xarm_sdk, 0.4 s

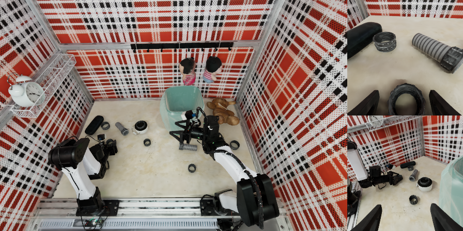R 303 -83 256, 34 93 -14, 90 -37 -22, 72. L 361 337 22, 93 8 -36, 9 -100 0, 68. Camera -129 -86 890, 63 1 -78, 0 -100 -2
right.set_servo_cartesian([303.2, -82.6, 255.9, -121.6, -74.8, 10.5])
right.set_gripper_position(637)
left.set_servo_cartesian([361.1, 336.6, 22.0, -179.7, -68.7, 4.9])
left.set_gripper_position(606)

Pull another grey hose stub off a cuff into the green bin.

right.set_servo_cartesian([297.5, -80.5, 257.7, -121.0, -75.7, 10.9])
left.set_gripper_position(609)
